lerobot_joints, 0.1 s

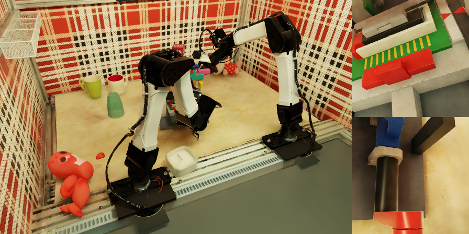R joints 10 110 83 -28 -32 -70, 460 -133 131, 38 60 -70, 92 -14 38, 17. L joints -66 109 37 27 -54 -13, 267 28 35, 90 -7 -44, -26 -88 -39, 23. Camera -517 394 640, 75 -32 -58, -39 -92 0
{"right_j1.pos": 10.1, "right_j2.pos": 110.5, "right_j3.pos": 83.2, "right_j4.pos": -28.1, "right_j5.pos": -32.3, "right_j6.pos": -70.1, "right_grip.pos": 19, "left_j1.pos": -66.5, "left_j2.pos": 109.2, "left_j3.pos": 36.7, "left_j4.pos": 27.5, "left_j5.pos": -53.9, "left_j6.pos": -12.8, "left_grip.pos": 25}

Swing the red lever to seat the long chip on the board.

{"right_j1.pos": 10.5, "right_j2.pos": 108.9, "right_j3.pos": 75.4, "right_j4.pos": -10.5, "right_j5.pos": -29.1, "right_j6.pos": -72.9, "right_grip.pos": 3, "left_j1.pos": -66.5, "left_j2.pos": 109.2, "left_j3.pos": 36.7, "left_j4.pos": 27.5, "left_j5.pos": -53.9, "left_j6.pos": -12.8, "left_grip.pos": 22}
